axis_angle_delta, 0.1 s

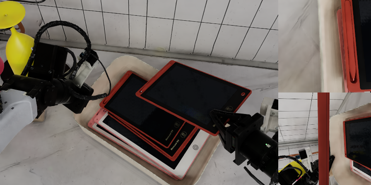R 451 -105 205, 69 64 -34, -22 -26 -94, 5. L 542 209 76, 50 -28 -82, -48 -88 1, 3. Camera 160 24 766, 50 6 -86, 13 -99 1

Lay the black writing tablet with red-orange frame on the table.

right position: 1.1 -8.6 1.7; rotation: 0.07 -0.01 -1.00 13.6; gripper: 0.0
left gripper: 0.0
